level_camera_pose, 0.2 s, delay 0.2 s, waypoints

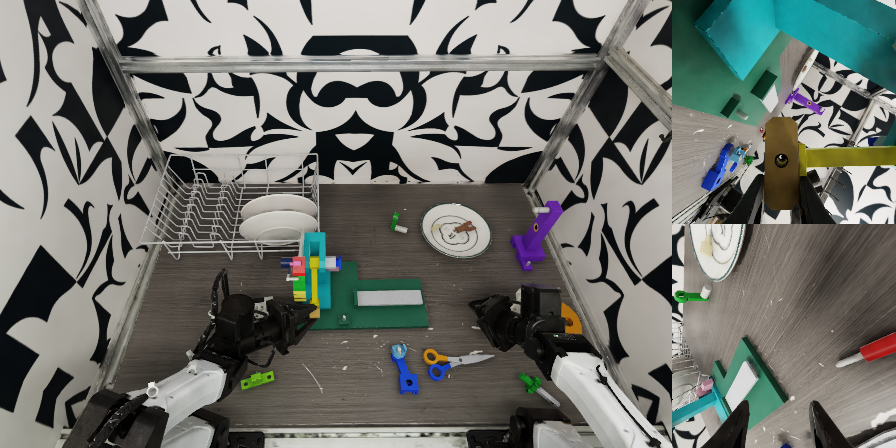R 332 797 386, -28 73 62, 47 67 -58, 43. L -46 774 371, 80 31 51, -2 -84 54, 22. Camera 887, 1 78 63, 100 -1 0
R583699347472573562547567442043 L488693343580531551498416554022

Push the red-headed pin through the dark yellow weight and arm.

R595705341475593526502527404044 L488693343580532551499416555009
